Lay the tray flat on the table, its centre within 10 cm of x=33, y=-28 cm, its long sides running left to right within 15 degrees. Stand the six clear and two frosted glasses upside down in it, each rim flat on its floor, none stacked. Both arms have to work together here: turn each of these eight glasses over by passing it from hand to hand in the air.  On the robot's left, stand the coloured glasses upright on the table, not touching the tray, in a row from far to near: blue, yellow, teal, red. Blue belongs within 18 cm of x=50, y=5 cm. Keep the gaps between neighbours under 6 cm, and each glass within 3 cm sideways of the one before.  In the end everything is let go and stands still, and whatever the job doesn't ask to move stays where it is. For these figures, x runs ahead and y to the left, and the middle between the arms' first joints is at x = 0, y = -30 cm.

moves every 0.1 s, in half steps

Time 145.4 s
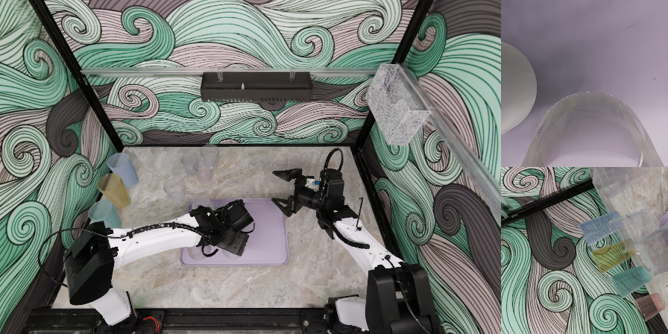C550 R521665371418524552500591458096 L488699340514594532593499463070

L507522502
L507522502
L507524502
L505524503
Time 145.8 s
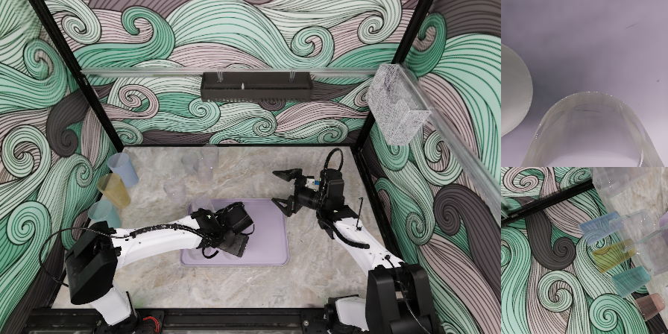C550 R521665371418524552500591458096 L488702340514593532593499463070

L505520503
L505514503
L504508501
L504508501
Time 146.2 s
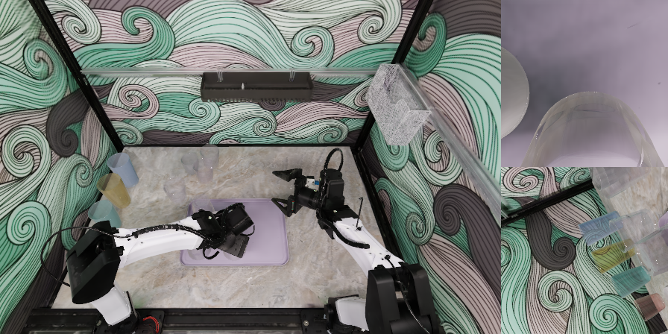C550 R521665371418524552500591458096 L488703340515593533593498463070

L502508500
L502508500
L502508500
L502508500
L502508500
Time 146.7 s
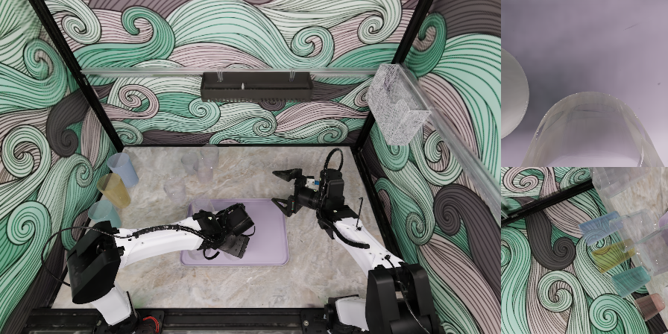C550 R521665371418524552500591458096 L488703340515593533593499463070

L500506500498500500527
L500506500498500500527
L500506500498500500519
hold
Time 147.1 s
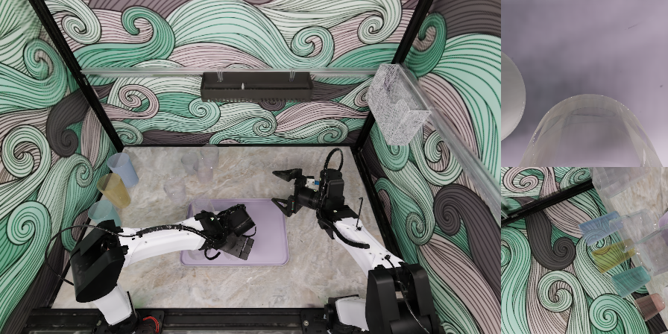C550 R521665371418524552500591458096 L489704341514593533593499463096

L498496499
L497496497
L497488497
L499478496
L497450497
L498422499
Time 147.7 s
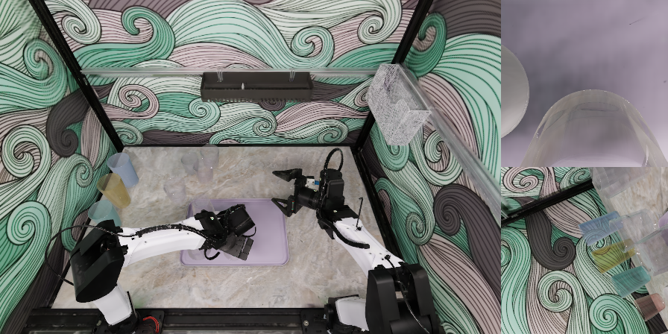C550 R521665371418524552500591458096 L488703340513594532593500463096

L485394512503498495500
L466382519505496495500
L439400528505496497500
L425422538506494500500
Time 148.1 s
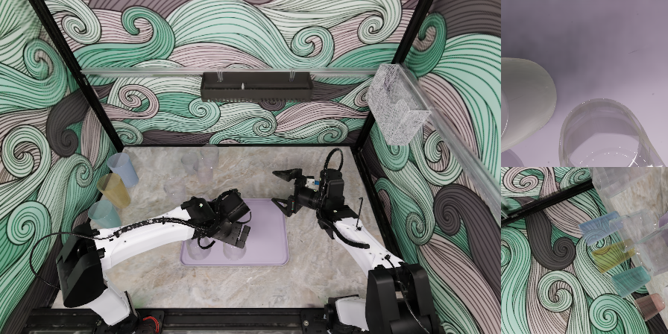C550 R521665371418524552500591458096 L485689345515592536594498466096

L421442539507496502500
L423454540506498500500
L424456542508498500500
L422460542510498498500
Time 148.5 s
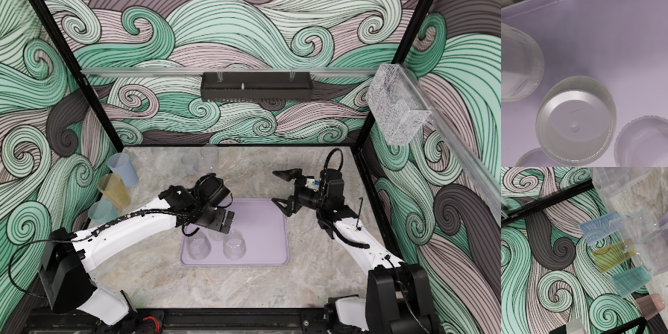C550 R521665371418524552500591458096 L472683353512591540596500472096

L445472526506502499500
L447478526508504498500
L446480532510504498500
L433478544511500495500
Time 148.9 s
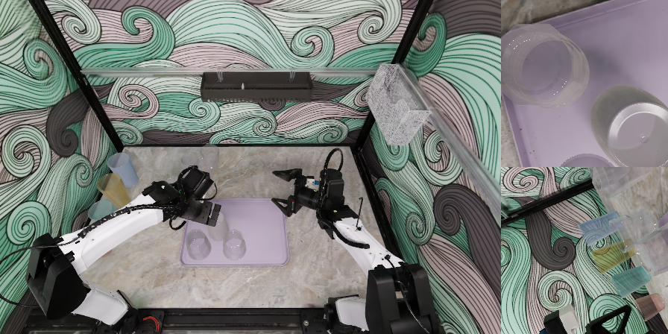C550 R521665371418524552500591458096 L463682357510590542597501475096

L454474536511502495500
L458476539513502493500
L455482542513504493500
L440484550515500492500
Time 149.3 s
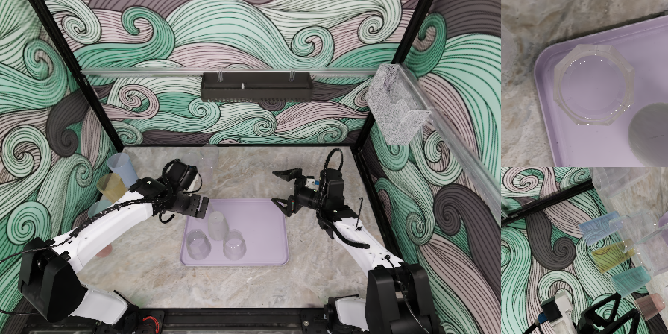C550 R521665371418524552500591458096 L452682364508589545598501480096

L454480540515502494500
L461480541517504494500
L458484546517504494500
L445488553518502491500
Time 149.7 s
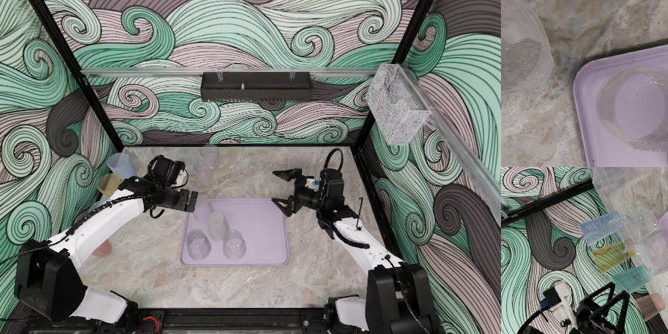C550 R521665371418524552500591458096 L442683370507587549599501483096

L456486546517502494500
L470486543517504494500
L477486541517506494500
L473490540515504494500
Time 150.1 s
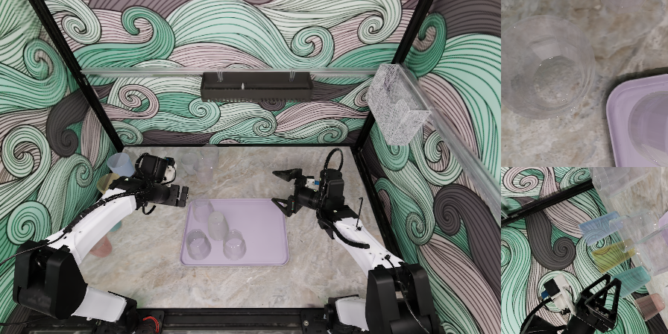C550 R521665371418524552500591458096 L434683375507585553599500486096

L472494536513504495500
L481494532512504497500
L490496527510506498500
L494496524508506498500
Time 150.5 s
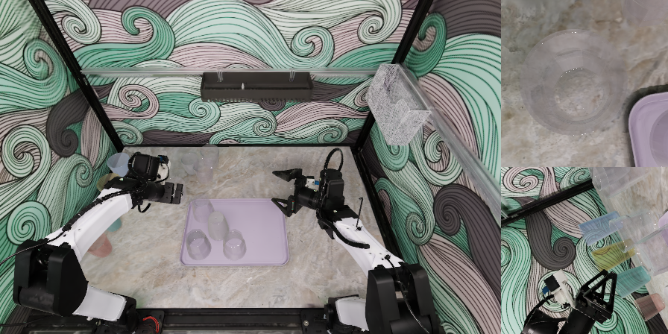C550 R521665371418524552500591458096 L430684378506583555599501488096

L494496524507506496500
L489496523507504496500
L489496523509504496500
L491494523510504498500
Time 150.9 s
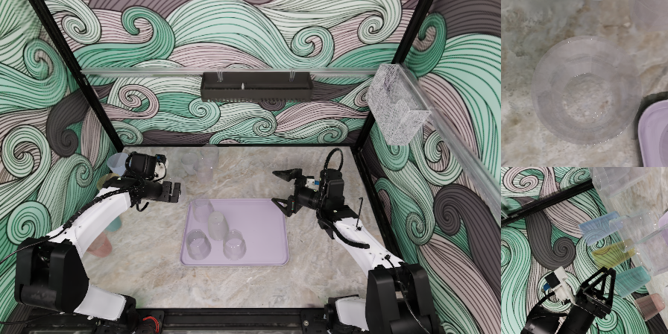C550 R521665371418524552500591458096 L428684380506583556599500488096

L497494519508504498500
L502492516508504498500
L503492514505504497500
L503490512505504497500
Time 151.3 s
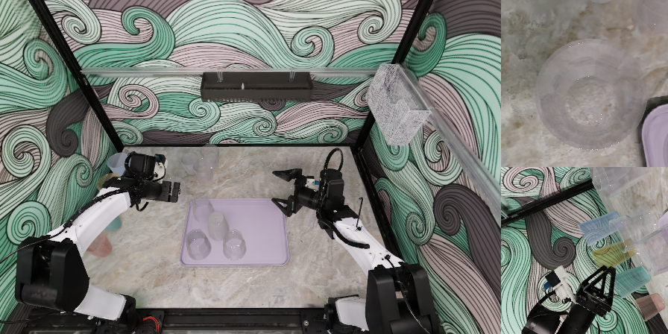C550 R521665371418524552500591458096 L427685380506582556599500488096

L503490512505504497500
L503490512506504499500
L503490512506504499500
L502492510506504499500
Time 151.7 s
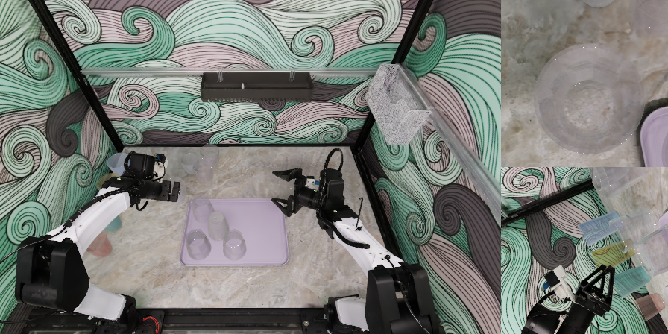C550 R521665371418524552500591458096 L427684381508581557599500487096

L502494508
L501496504
hold
hold
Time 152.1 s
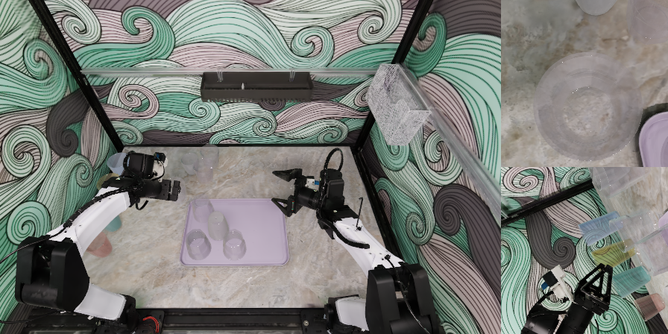C550 R521665371418524552500591458096 L427684382509580559599499486096

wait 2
L500528508
L501556518
L502572522
L504574532
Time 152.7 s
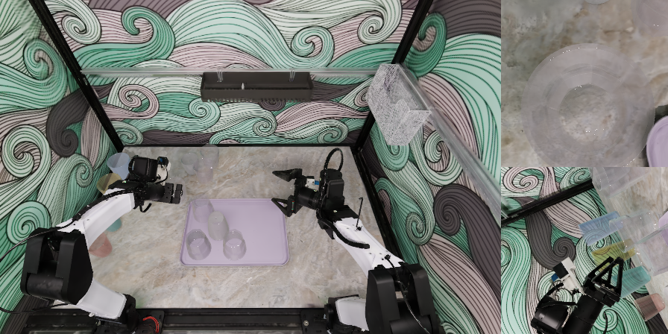C550 R521665371418524552500591458096 L428692384509582557599499486096

L504556542
L505540546506500499500
L504532540
L503520536
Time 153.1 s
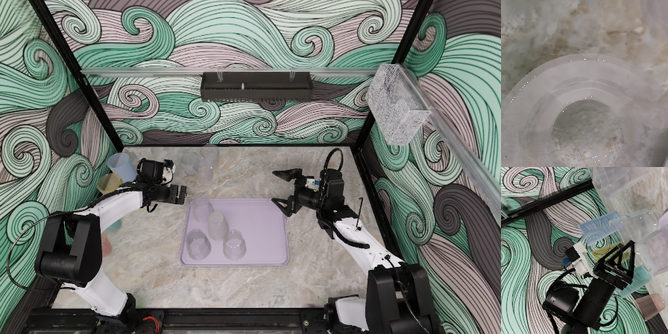C550 R521665371418524552500591458096 L428700388509582557599499486096

L503508534
L503500534
L503492534506498500500
L502492532506498500500
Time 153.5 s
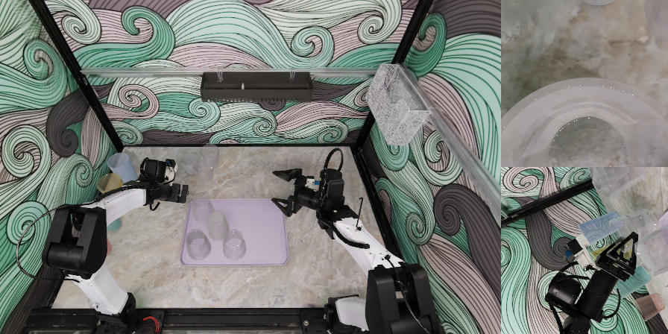C550 R521665371418524552500591458096 L429703392509582557599499486096

L503494528
L503496528
L502496524
L503494520
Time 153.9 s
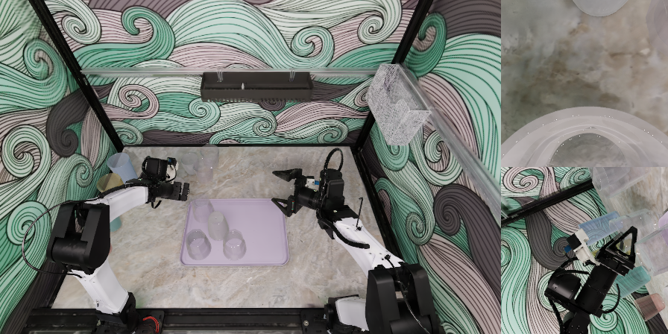C550 R521665371418524552500591458096 L429704395509582557599499486096

L501492514
L501490512
L501490512
L501490512
